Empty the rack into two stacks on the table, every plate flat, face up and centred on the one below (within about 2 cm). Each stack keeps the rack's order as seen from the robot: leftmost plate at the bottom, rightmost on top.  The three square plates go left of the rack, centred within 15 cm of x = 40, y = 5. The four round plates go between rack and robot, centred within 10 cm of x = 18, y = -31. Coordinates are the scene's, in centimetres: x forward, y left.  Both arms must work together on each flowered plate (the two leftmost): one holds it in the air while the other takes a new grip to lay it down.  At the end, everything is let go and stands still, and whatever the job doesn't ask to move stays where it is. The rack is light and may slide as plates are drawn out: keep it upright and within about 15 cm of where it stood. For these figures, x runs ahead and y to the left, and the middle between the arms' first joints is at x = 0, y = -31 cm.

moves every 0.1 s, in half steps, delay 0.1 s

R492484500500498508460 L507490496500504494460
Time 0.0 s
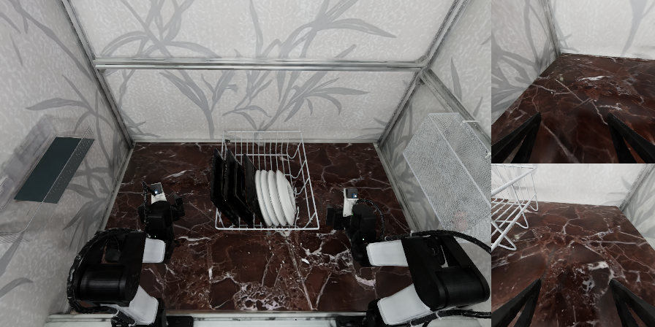C550 R588709374505547588600492499094 L426702373467534588594507533094

R484470500498498517460 L514482492499508490460
R469440502497494530471 L529456484500518477460
R456412507498494542492 L539436475503524464479
R443394511494492549500 L542428471499526457488
R433396505485492553500 L546434470494528454500
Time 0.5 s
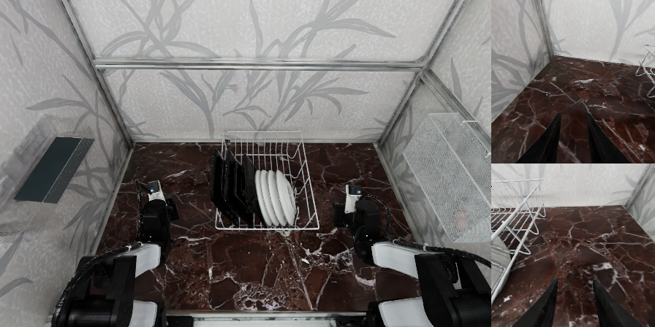C550 R584698374495547588600506502048 L430691370480534592597494523035

R425408497475490554500 L551438474486530454500
R420414488470488553500 L555436473484532453500
R416412480466490552500 L561436474480532454500
R413404477464490551500 L565436473476534455500
R412394473464490551500 L572438475470534456500
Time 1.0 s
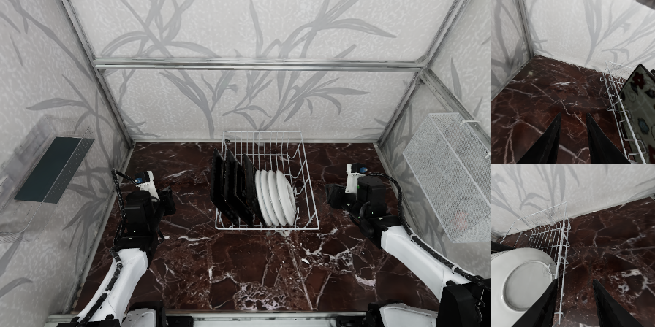C550 R569679375474553581593537505048 L438675367506540592595470507035

R416392470463492549500 L574436475468534457500
R426410468463494542500 L569450478467528461500
R432428468464494538500 L561468482467524467500
R437442471465496534500 L556486484468522471500
R455458477472496526500 L544492485474516480500
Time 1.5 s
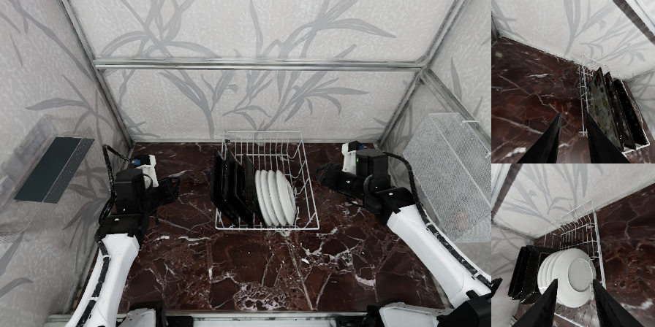C550 R555659373457557570580560502048 L448663365529550582587451499035

R453448479475496525500 L545486490477516481500
R449438480476496527500 L549478498477518481500
R441424480478496528500 L555474504477518481500
R437418479479494530500 L558480508475518482500
R438420477477494531500 L562490509473518482500
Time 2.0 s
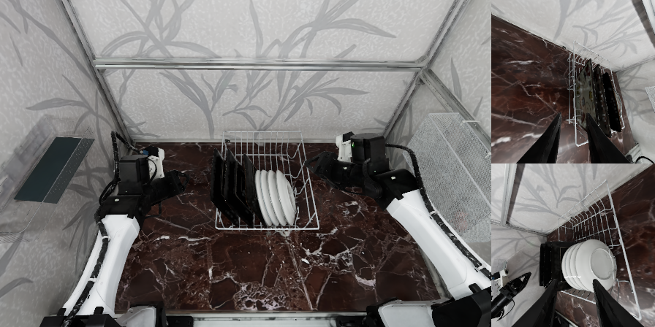C550 R547649371448558563571570495048 L456661366540557572583444498035

R437422479477494533500 L563496513471518483500
R451442480480496526500 L549498506476514486500
R453444479482496525500 L540498502483510490500
R456446480481496523500 L531498500487508491500
R454440483485496522500 L530496503490506492500
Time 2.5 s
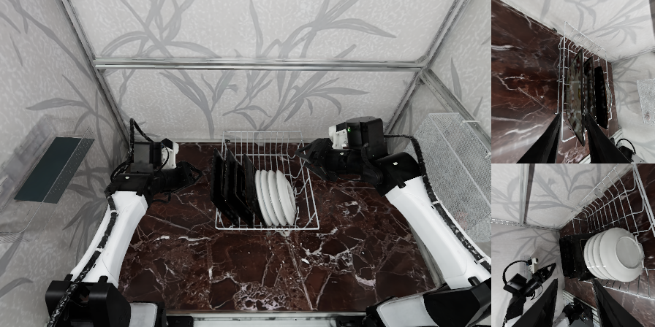C550 R537637369437555555560579488048 L464662369550563560579438500035

R459444484487496522500 L526496506490506494500
R467456486490496517500 L522494505493504496500
R474462486491496515500 L517492502497504495500
R476466488493496512500 L512492499
R477466490495496512500 L508490498
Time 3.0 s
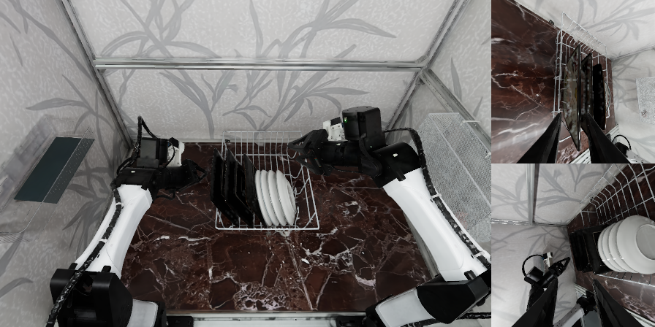C550 R531630367431552550551584483048 L467663370552565556578437501035

R479466489497496511500 L508490498
R479468491497496511500 L508492498
R481468490496496509500 L508492498
R481468490496496509500 L506492500
R483472492500496508500 L506492500
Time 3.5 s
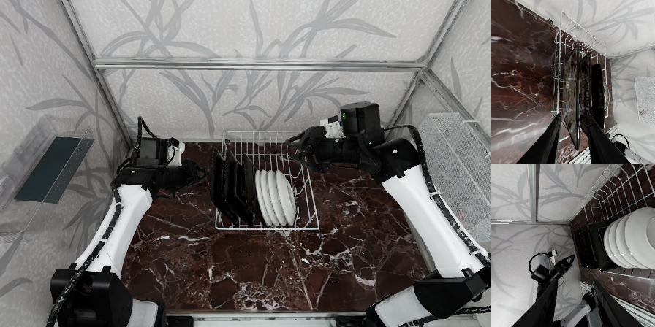C550 R529627367429551549548586481048 L468662370553564555577436501035

R487478491500496506500 L504494501
R492482492501496504500
R492482494
R492480494
R492480494503496503500
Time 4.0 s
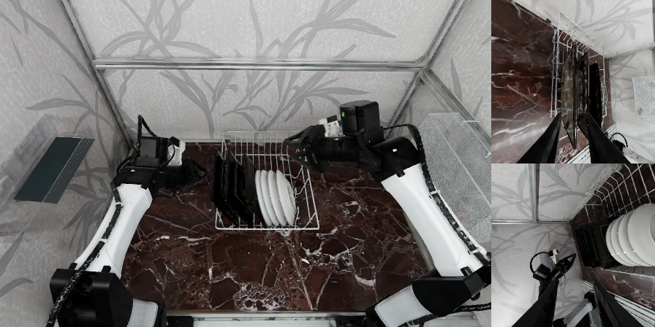C550 R528626366428550547547586479048 L468661370554564555576435501035

R492484494
R495492495
R498496499
hold
hold
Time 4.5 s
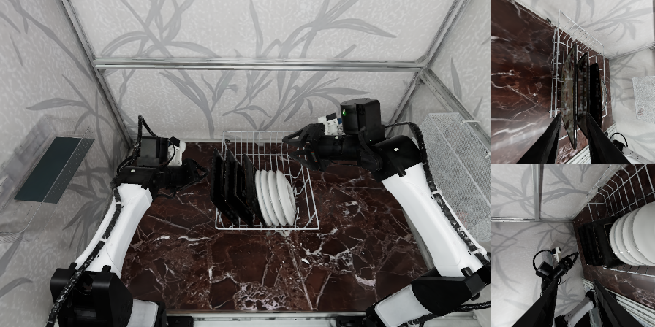C550 R527624366426549547546587481048 L469661370554564555576435501035

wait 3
L505506505
L511512512502498500500
L522522523
L527532534506496500500
L526544539506494500500
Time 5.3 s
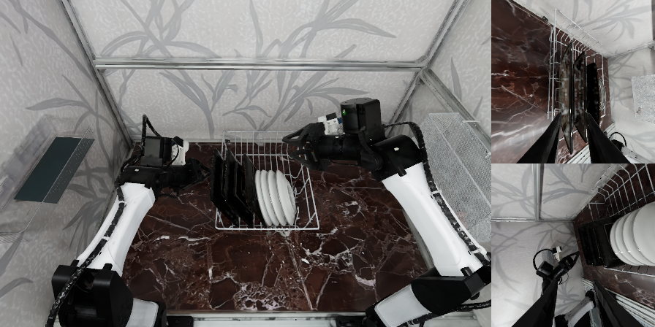C550 R527624366426549547546587481048 L472662372555563554576435499035

L523550540504492501500
L517542541504492501500
L515534542507494502500
L511528534507494502500
L506524525505494503500
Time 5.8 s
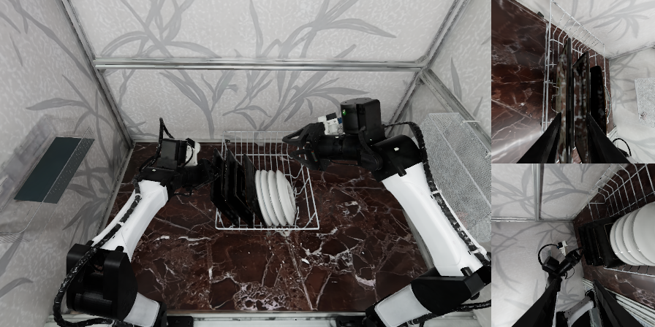C550 R527624366426549547546587481048 L478670378555563555575434499035

L500518516503494503500
L495514512503494503500
L492512508503494503465
L491512506502496501465
L493510504502496501486
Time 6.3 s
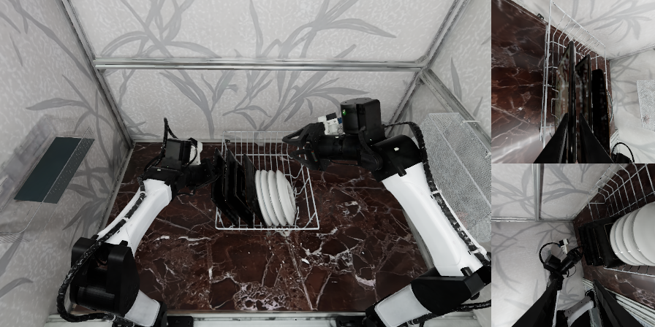C550 R527624366426549547546587481048 L479671379554563556576435500011

L495508503502498501495
L495508503502498501495
L495508503502498501495
L495498503
L494488501
L496472501501498506495
L500454500502498510495
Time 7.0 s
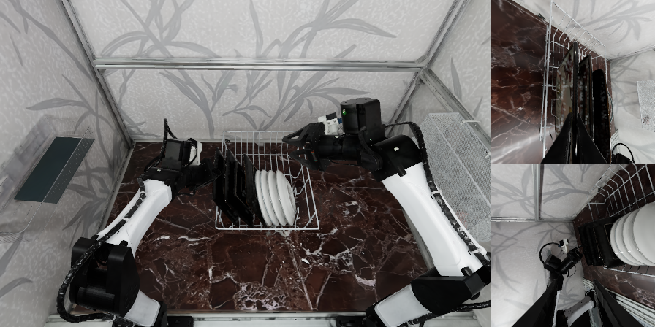C550 R527624366426549547546587481047 L479671379554563556576435500007

L496436501502498508495
L492420502505500503495
L481408505510500491495
L471396507516500481495
L466386511521500478495
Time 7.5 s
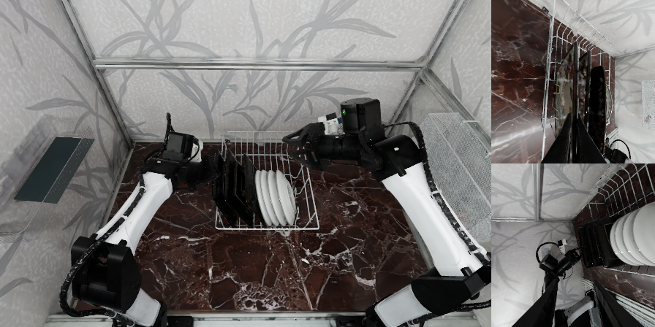C550 R527624366426549547546587481047 L478668377552569551578437506007

L466378511524498481495
L465360507529498493495
L463348501532498502495
L462336495535498516495
L459336492536498526495
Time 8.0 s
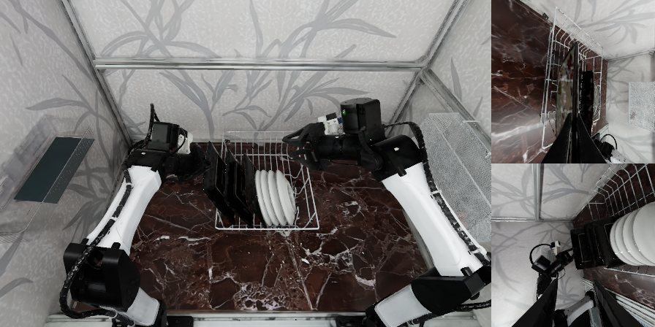C550 R527624366426549547546587481047 L473657377554566551574434507007

L466370494533498523495
L472388489533504524495
L478406485533508531495
L477410483538516536495
L479404489549522539495
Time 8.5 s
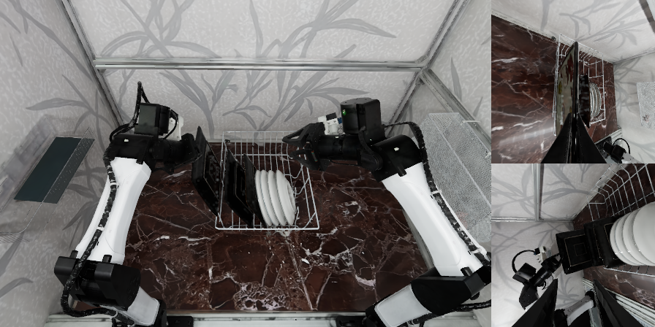C550 R527624366426549547546587481047 L466642374540571558587451501007

L487412491553528536495
L491414490555530535495
L495408487561532536495
L497406486565534535495
L499410490567536536495
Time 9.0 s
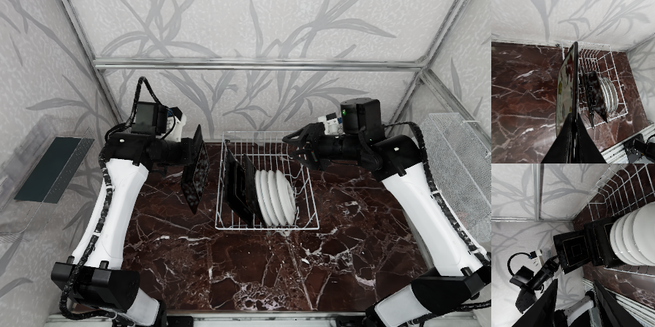C550 R527624366426549547546587481047 L463642372534573559594470483007

L500408500571538535495
L504408507573538533495
L507406511573536533495
L509404512576536532495
L514402513579538533495
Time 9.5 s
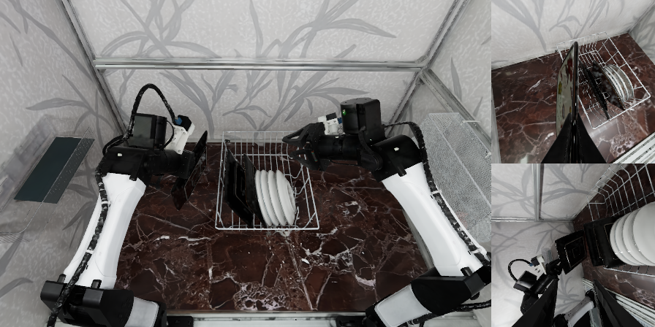C550 R527624366426549547546587481047 L463644368533571562590495457007

L516402512581538533495
L518398514583538532495
L522396513584538530495
L524394514584538528495
L528392513586538527495
